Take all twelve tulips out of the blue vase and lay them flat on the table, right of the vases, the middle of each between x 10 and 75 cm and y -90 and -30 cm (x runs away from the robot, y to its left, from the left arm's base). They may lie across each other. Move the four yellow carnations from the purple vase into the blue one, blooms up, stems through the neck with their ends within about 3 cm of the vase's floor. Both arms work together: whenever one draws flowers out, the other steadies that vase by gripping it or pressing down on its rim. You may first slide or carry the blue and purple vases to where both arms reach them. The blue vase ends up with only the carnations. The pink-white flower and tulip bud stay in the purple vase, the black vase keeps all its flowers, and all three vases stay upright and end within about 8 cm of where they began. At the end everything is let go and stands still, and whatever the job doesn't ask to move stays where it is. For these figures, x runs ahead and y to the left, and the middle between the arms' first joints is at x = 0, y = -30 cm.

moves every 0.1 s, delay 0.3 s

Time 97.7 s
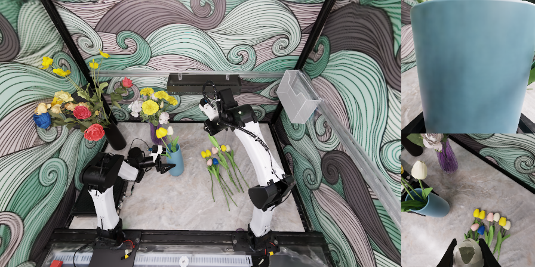C549 R510641378459578548578503562025 L468691371598501521521498402086

R521545506486504491490
R517538504488503493490
R517538504487503492490
R518539503487503492490
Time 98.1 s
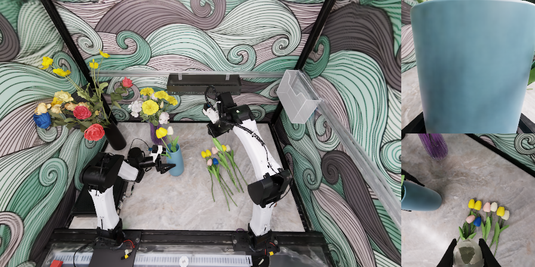C549 R516652381467585541582504558025 L468691371598501521521498402086

R521543505485504491490
R518536502487503493490
R517537501487503493490
R517537500487503493490
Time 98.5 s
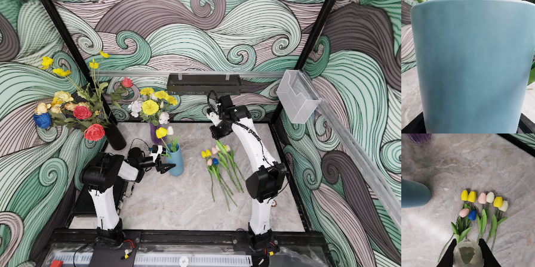C549 R521662384475591534585504553025 L468691371598501521521498402086

R519543501486504492490
R516538499487503493490
R514541497486503493490
R512542495486503493490
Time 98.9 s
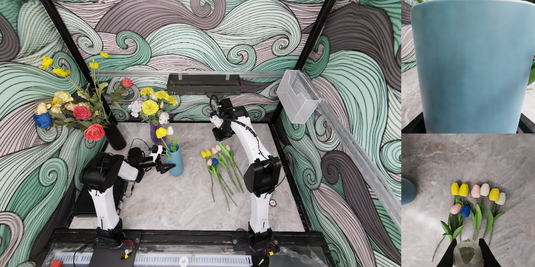C549 R526672387482595526588503548025 L468691371598501521521498402086

R512548495485504493490
R511541494487504494490
R509542495488504494490
R507542496489504494490
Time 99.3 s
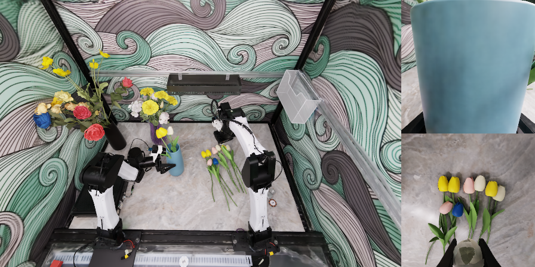C549 R530683389489598518590502544025 L468691371598501521521498402086

R506548496489504494490
R505540495490503495490
R504541494491502496490
R502540496494502498490
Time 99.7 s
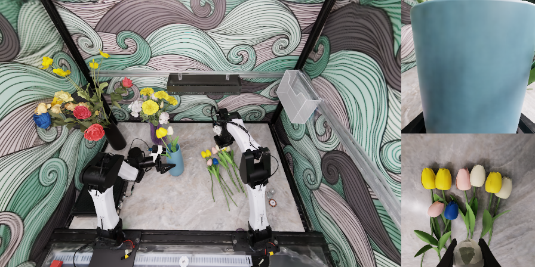C549 R532695389495599509591501541025 L468691371598501521521498402086

R501536495494501498490
R501538496495501499490
R500538497496500499490
R500529496496500499490
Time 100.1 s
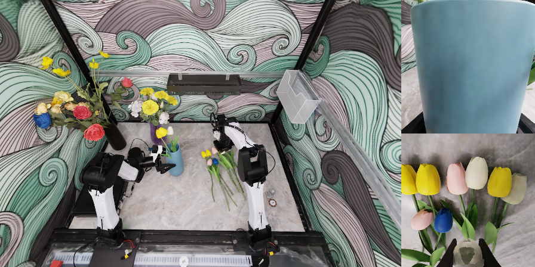C549 R534707388498600504592500538025 L468691371598501521521498402086

R500519496496500499490
R500513494496500499522
R500511494496500500522
R500511493495499500515
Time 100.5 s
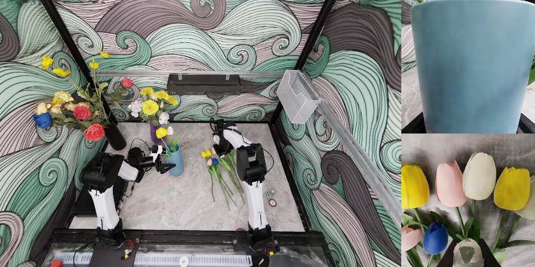C549 R534715389499600503593500537025 L468691371598501521521498402086

R500509492495499499500
R501508492495499499500
R501504493496499499500
R500488495500498502500
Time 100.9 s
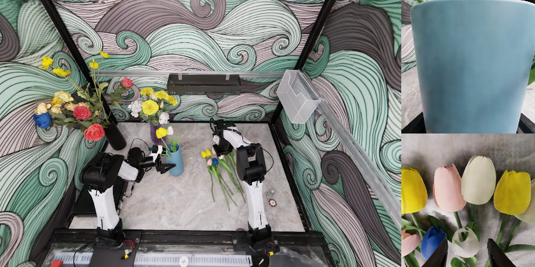C549 R534716389499600504593499537046 L468691371598501521521498402086

R500474496504497504500
R498453497510496509500
R497431499516494513500
R491421501522493516500
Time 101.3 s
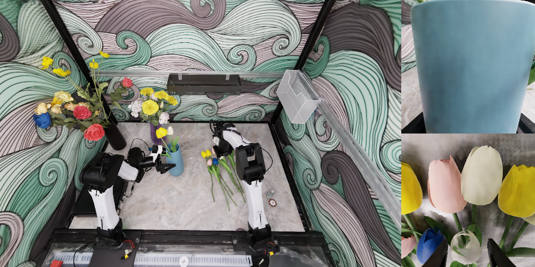C549 R534718388500600501593500538046 L468691371598501521521498402086

R485424500525492518500
R478442493524491518505
R473454490523490518505
R470460490524490519506
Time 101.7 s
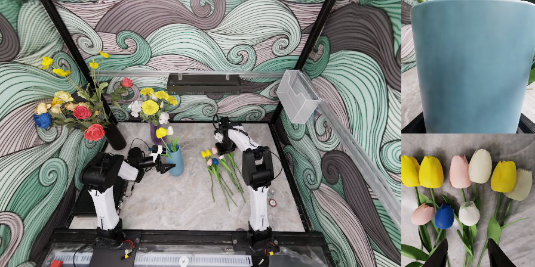C549 R534703385490599511591504541046 L468691371598501521521498402086

R466458492526490519500
R463454493528490520500
R462451494529490521500
R463450494529491521506
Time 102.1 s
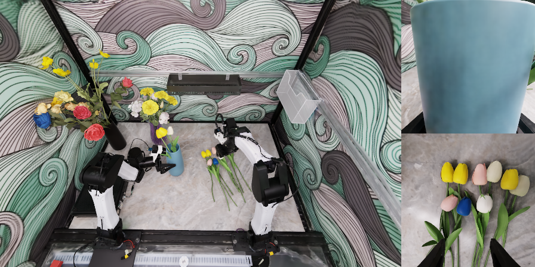C549 R530694378475593526587510548053 L468691371598501521521498402086

R464450493528491521506
R464449493528492521505
R465448492529492522500
R465447490529492522505
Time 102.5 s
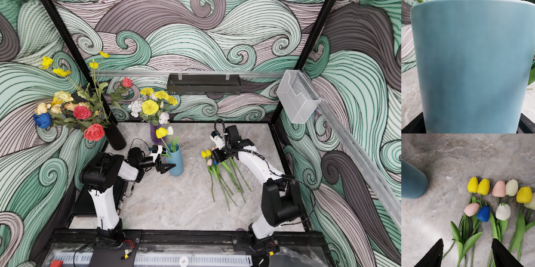C549 R521687372459582540581513558058 L468691371598501521521498402086

R465445489529492522500
R465443489529492522505
R467442488529492523500
R468441487529492523500
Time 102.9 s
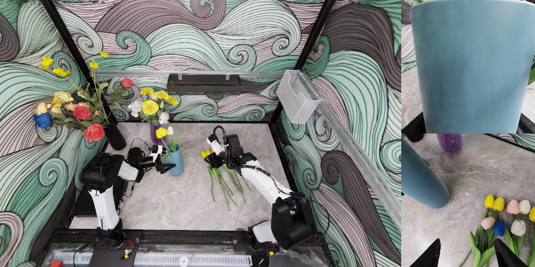C549 R513681366444565551574513566063 L468691371598501521521498402086

R469440485529492523500
R470438484530492523506
R471437482530492524506
R477441485527494521500
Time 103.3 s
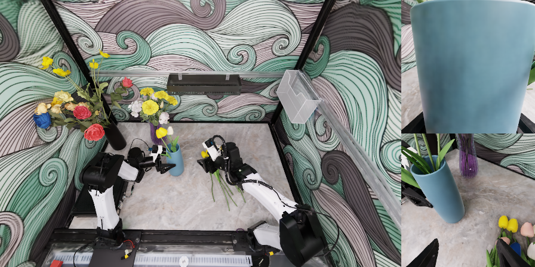C549 R504674361431545557567511573067 L468691371598501521521498402086

R483444488524496519500
R490448492521498517500
R493454493518498515500
R497462494514499512500
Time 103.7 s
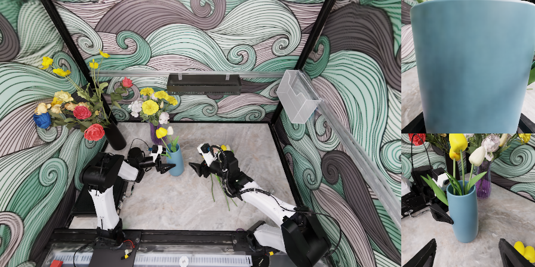C549 R495667355421524556559506580072 L468691371598501521521498402086

R499468496511500509500
R500473496508500507500
R501477497507500506500
R501477497507500506500
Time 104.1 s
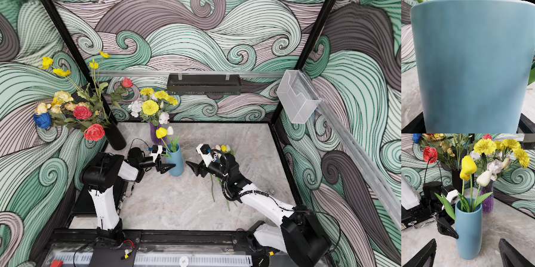C549 R492661354418511556557502582072 L468691371598501521521498402086

R501477497507500506500
R501479497506500506500
R501484497505500504500
R501491498503500502500
